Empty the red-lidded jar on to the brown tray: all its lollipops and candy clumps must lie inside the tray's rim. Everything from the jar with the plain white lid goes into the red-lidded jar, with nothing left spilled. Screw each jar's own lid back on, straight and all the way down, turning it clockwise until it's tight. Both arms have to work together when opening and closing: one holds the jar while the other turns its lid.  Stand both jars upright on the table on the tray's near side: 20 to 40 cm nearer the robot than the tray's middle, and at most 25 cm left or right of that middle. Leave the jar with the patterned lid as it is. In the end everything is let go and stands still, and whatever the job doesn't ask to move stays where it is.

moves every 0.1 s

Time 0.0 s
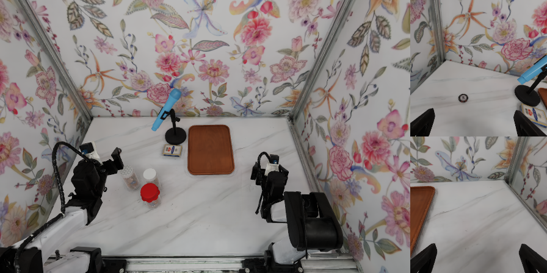C550 R570691380513523596599498487094 L400671379487515598597483515094

L510504493490502501500
L521507485479505501500
L538510472462508502500
L550513462448511503500
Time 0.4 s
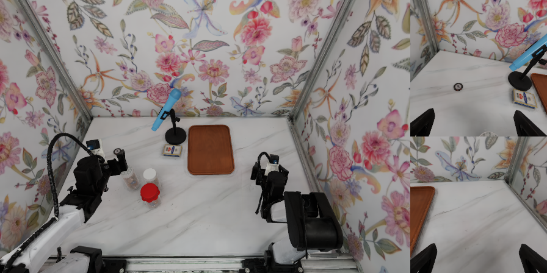C550 R570691380513523596599498487094 L410669376495532594599486510094

L554530450434511505500
L550549438424510508500
L548559428418510511500
L548553420417511511500
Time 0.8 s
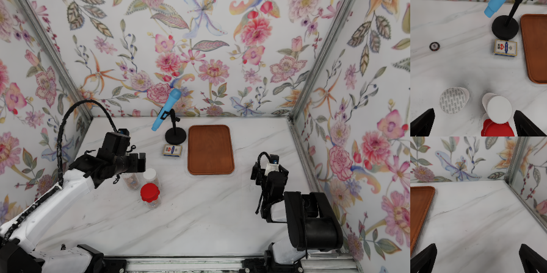C550 R570691380513523596599498487094 L431676366505582557600495499094

L537539423429509509495
L524525429442506508495
L507513444461502506500
L500503461476500504500
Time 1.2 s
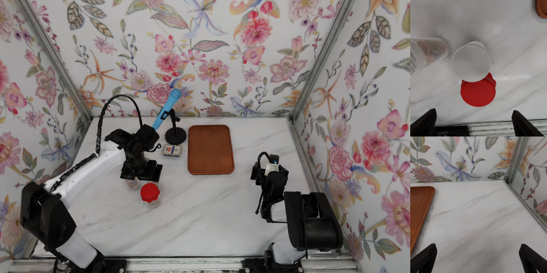C550 R570691380513523596599498487094 L441683350503600510600498492089

L496499474487499502500
L496497483492499502500
L498497489495499501500
L498497491496499501500
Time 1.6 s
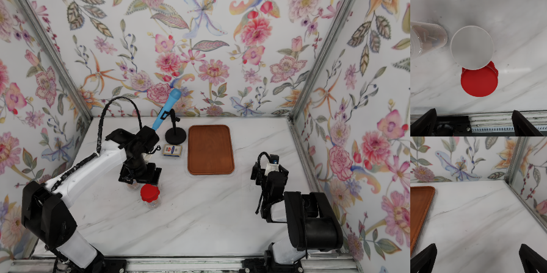C550 R570691380513523596599498487094 L440683346501600503600499493089

L499498494
L499499496
L500500498
hold
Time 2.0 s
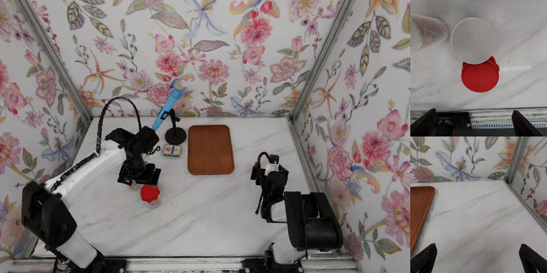C550 R570691380513523596599498487094 L439682345501600501600499494089

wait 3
L502514503
L503528505500499500500
L504541506500498500500
L505548507500497501500
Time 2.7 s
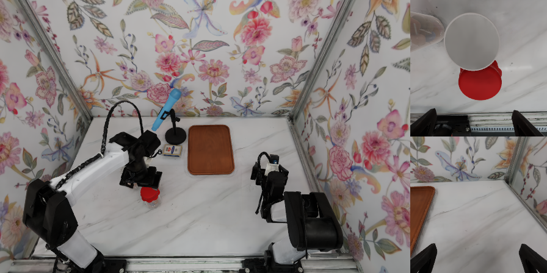C550 R570691380513523596599498487094 L440689345500600499600500495089

L505540508
L505530508503498499500
L503519507503499498500
L502514504
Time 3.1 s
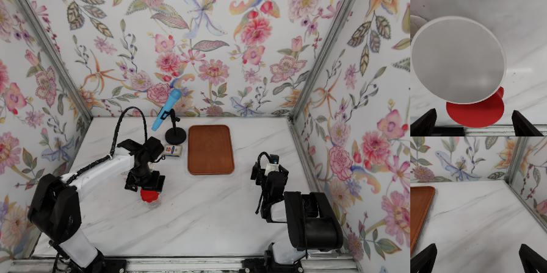C550 R570691380513523596599498487094 L441697346500600500600500496089

L501510503501500499495
L499508501501500500495
L498508500
L497508498
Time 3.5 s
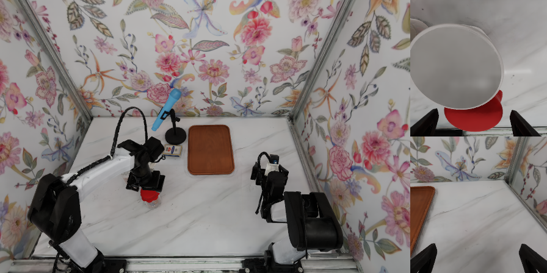C550 R570691380513523596599498487094 L441698347501600501600499496085

L498507498
L498505499
L499502500500500500494
L499502500500500500494
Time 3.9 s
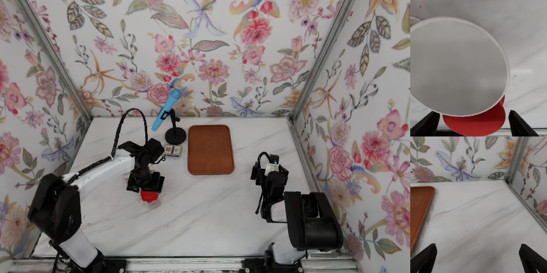C550 R570691380513523596599498487094 L441699346501600501600499496081

hold
hold
hold
hold
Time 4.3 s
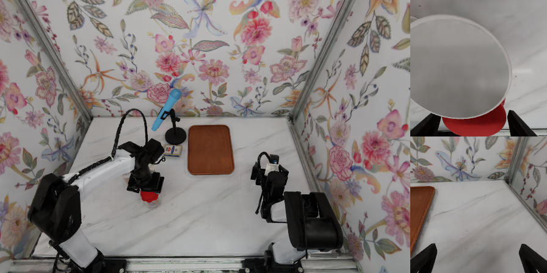C550 R570691380513523596599498487094 L441700346501600501600499496079

R488502494500499500500 L500499500500500500477
R477504488499498500500 L500499500500500500477
R458507476499496501500 L501495498500500500487
R448505469500497501500 L502490497500500500487
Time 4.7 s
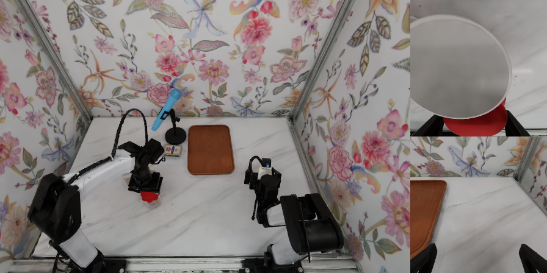C550 R559693375506526597600497494094 L441700346501600501600499496069

R444506465500498502500 L514487497500503500487
R446507464500500502500 L526483496500506500490
R450509463499503502494 L547481501501513500490
R453510463499505502494 L560482506501517500490
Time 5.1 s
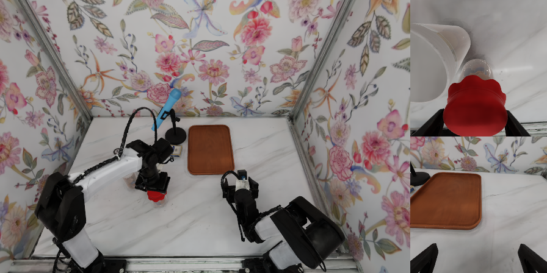C550 R534695364492526596600499508090 L451696346501600501599499486069

R454511464499506502495 L563491517500519500490
R455512467499506502500 L559498525499520500490
R454510472501507502500 L545502526499517501490
R454510475503507502500 L534503522499515501490
